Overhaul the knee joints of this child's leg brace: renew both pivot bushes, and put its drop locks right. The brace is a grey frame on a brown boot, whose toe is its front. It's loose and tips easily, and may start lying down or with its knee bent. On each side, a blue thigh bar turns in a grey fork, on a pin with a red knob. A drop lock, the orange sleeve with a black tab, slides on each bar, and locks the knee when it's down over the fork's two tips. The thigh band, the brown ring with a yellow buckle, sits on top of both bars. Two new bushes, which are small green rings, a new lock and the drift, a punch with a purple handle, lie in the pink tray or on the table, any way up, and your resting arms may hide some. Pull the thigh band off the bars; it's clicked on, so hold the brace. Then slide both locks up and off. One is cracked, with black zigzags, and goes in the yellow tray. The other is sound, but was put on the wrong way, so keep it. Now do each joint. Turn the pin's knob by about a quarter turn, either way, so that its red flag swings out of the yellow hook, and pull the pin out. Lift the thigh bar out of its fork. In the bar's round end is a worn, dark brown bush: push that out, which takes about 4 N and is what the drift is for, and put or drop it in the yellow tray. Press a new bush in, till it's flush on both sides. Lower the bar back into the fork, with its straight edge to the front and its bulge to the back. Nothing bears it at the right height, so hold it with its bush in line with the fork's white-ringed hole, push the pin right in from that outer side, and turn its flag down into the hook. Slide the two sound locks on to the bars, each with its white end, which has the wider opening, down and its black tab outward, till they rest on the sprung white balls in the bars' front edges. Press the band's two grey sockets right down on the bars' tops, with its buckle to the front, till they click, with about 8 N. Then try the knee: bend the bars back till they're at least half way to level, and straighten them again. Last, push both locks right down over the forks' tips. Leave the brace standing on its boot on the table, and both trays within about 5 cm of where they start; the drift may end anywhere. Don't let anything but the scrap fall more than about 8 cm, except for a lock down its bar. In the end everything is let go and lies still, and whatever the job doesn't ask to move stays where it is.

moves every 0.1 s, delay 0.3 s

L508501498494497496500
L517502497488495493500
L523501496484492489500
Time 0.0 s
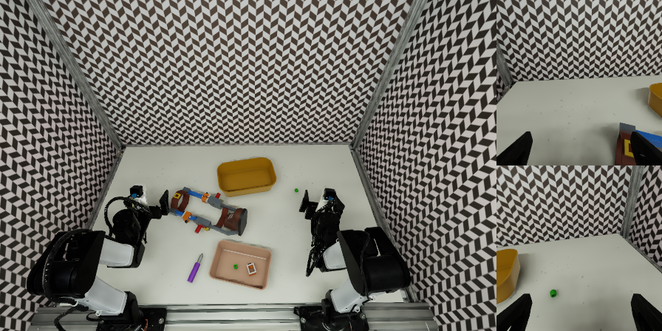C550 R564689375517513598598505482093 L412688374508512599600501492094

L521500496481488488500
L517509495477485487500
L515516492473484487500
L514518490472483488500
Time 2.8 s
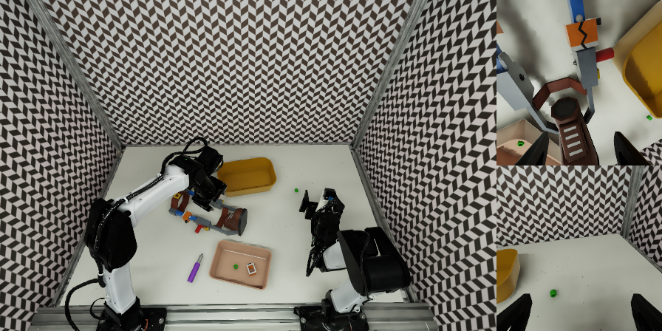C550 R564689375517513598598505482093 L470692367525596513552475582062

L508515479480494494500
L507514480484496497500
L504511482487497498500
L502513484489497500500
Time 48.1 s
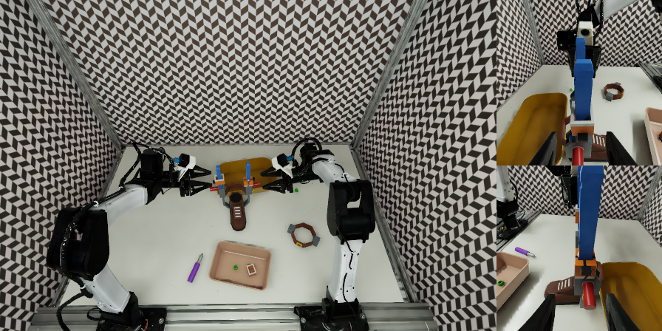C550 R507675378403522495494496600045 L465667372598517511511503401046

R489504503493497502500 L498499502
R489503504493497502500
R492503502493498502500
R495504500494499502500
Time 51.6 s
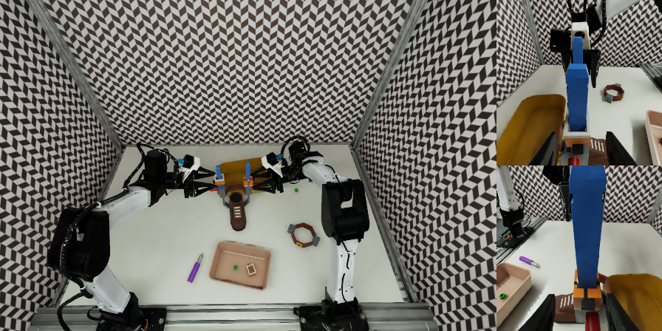C550 R497675377403519489489502599045 L470668371598517512511503401046

R496499507503501499500 L504510508498498502500
R498500506502501498500 L504510508498498502500
R498501505502501498460 L504510507497498501460
R498501504502501498460 L503512506497498502460
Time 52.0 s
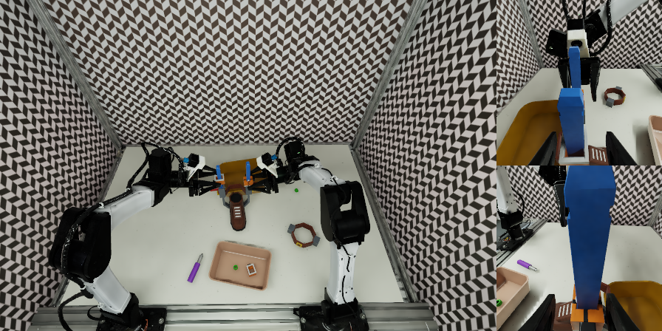C550 R494675376402518489489501599045 L473666371598517511511505401046

R498501504501501498475 L503511504497499501475
R498501503501501498477 L502507502498499501477
R499501503502501499477 L501503502499499501477
R499501502502500499477 L501501501500500500477
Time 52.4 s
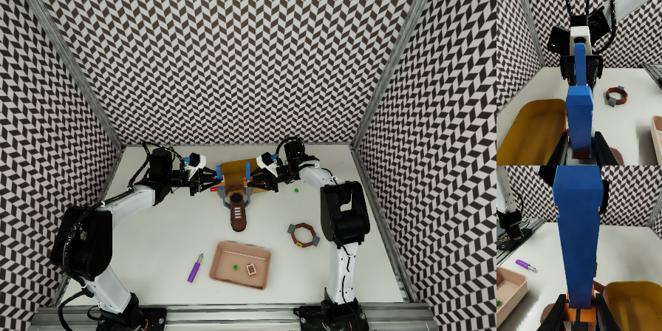C550 R494674377402518489489501599024 L473667372598518513512505401024

R499501501
hold
R499496500 L501495499
R499490499 L501489499
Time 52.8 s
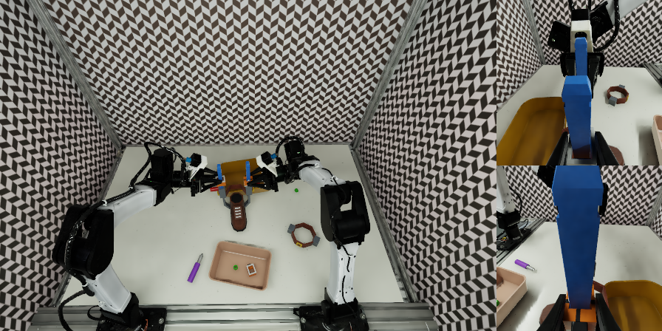C550 R494674378402519490490501599024 L474668373597518513513504401024

R499481499 L501480498
R499474497 L501472497
R499464496 L500462496
R499456494500499503490 L500453494503501499490
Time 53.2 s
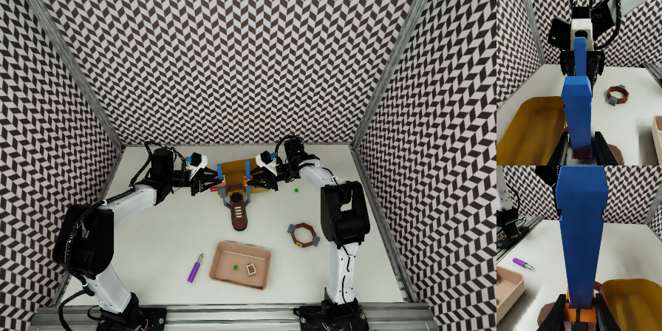C550 R494674378403521491490500600024 L474668373597519513513503401024

R500449493500499503490 L500444492504501498490
R500444492500498504490 L499439489505502498490
R500443492500498504490 L495441488504501498490
R500445490499498504490 L491447488503501499490
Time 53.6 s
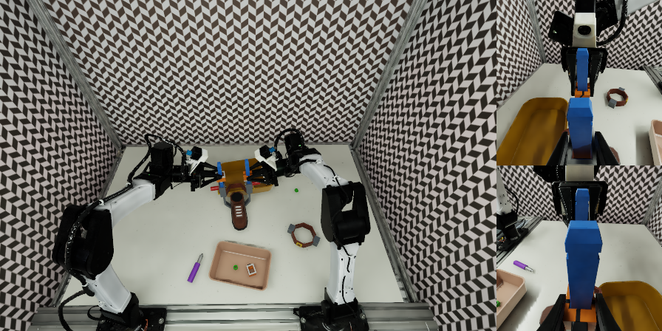C550 R494669379403523491491500600024 L474664375597521514514499401024

R504449490498498504490 L483459486
R507449491498499504490 L475467486
R516458492497501504490 L472475484502500502490
R525472493494504503490 L472479484504499504490
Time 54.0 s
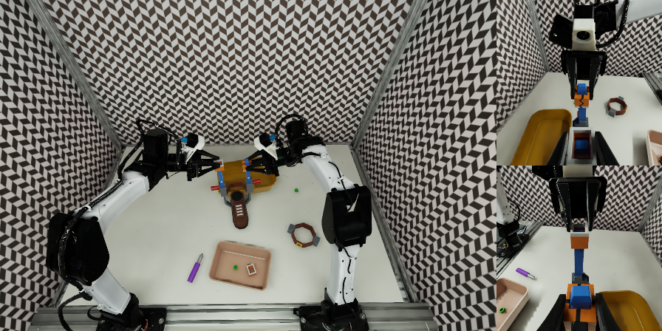C550 R493656380403524492492498600024 L474649375597520515514503401024

R533486495492506500490 L478482482506498508490
R539491499494508497490 L481486481507498510490
R536502503495508493490 L481496482509496514490
R531516505494509488490 L479505483509495518490
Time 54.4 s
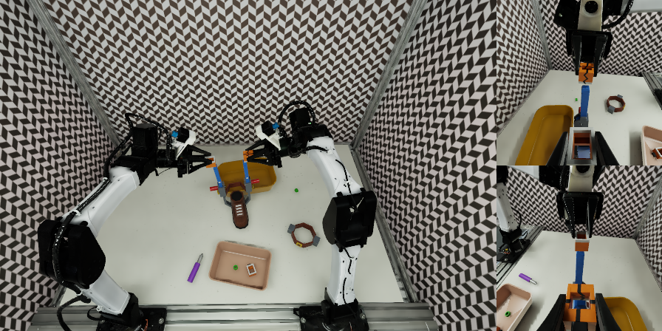C550 R495643379403524494493496600024 L467644374596523517517502401024

R521533510493508485490 L477514484509496520490
R515544516492508483490 L476519486510497521490
R512544517493507486490 L478518487509498519490
R509550521493507487490 L479519487509499518490
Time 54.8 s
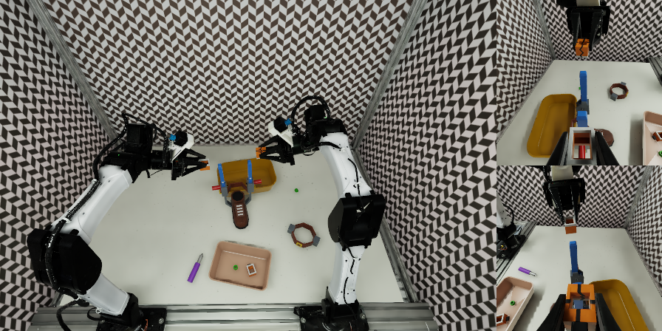C550 R504641381404529502501496600024 L464644371592533520518509402024

R506554524493507488490 L481521486508500517490
R504558528493508487490 L481525485507501517490
R502548522493506491490 L485520486505501513490
R500547521494506491490 L485521487505502514490
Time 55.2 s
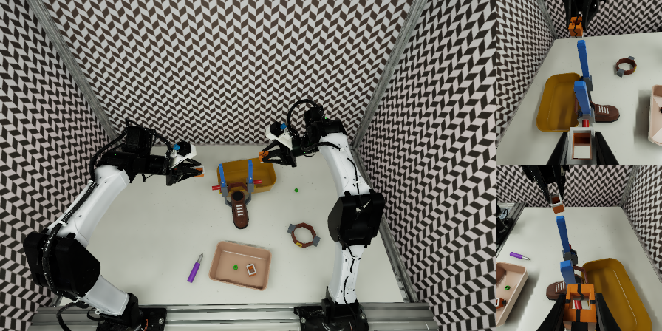C550 R507651385411545508507497600024 L459652369583550525518520404024

R499548522494506491490 L484523487506503514490
R497553525494507490490 L482527486506504516490
R498547520494505493490 L486520487504503512490
R498548520494506493490 L486520487505504513490
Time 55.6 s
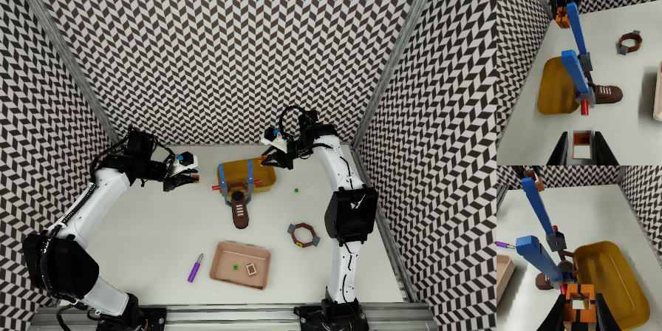C550 R507662390417554511512498599024 L456659368575560527515525404024

R498548521495506492490 L486522487505505514490
R496553523495507491490 L485529485504506516490
R497547518494505493490 L488521487504505512490
R497547519495506492490 L488521487503505513490
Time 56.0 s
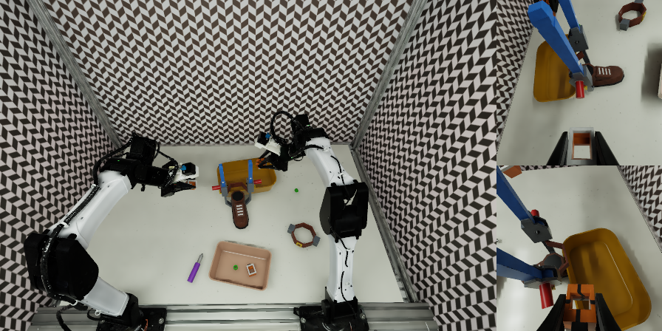C550 R505673396423563514516497599024 L451668367566570527508530405024

R497546521496506492490 L487523487504506514490
R495548524497507491490 L486527486504507515490
R496538519497506493490 L488521488503505512490
R496540519497506492490 L487522490503507513490
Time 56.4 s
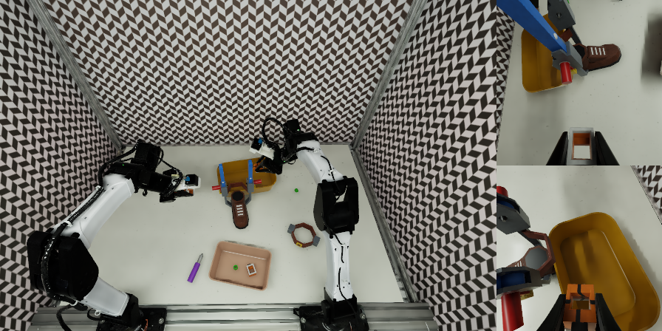C550 R503686401430570515520499598024 L448676365557578526499532405024

R496540521498507491490 L487524491504508515490
R497538521498506492490 L488526489503508515490
R497542517497506491490 L486533487502510518490
R497542516496507491490 L484537488502511520490
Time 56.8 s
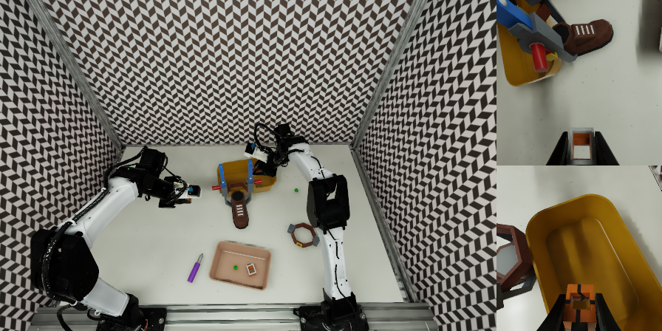C550 R501695405436575516523499597024 L446683363548584524491532406024

R500531512497506493490 L483540488501513523490
R502522508497504496490 L483542487499514524490
R505515504498503498490 L484538487499515525490
R505511504498503500490 L484535486499516525490
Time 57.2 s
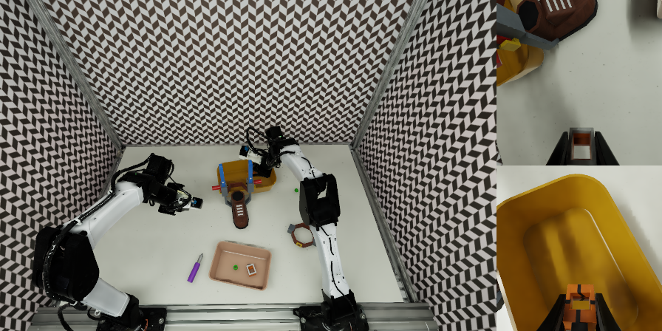C550 R498705410445582519528496596024 L443693360534591523474532409024

R505513503497502500490 L484530486498517525490
R505512502497502500490 L485527486497517525490
R504512502497501500522 L486522485496516524490
R502509500498501500522 L487517484495515523490
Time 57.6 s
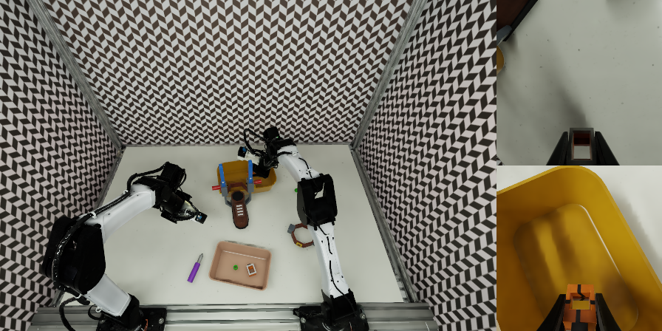C550 R498707411448583520529495595024 L441703358514597519454523414024

R508496500499502501519 L487514485495513519490
R513483500501504502500 L487512487495510517490
R522472496502506502500 L488516489495507513490
R529461491504509503500 L490521490496505509490
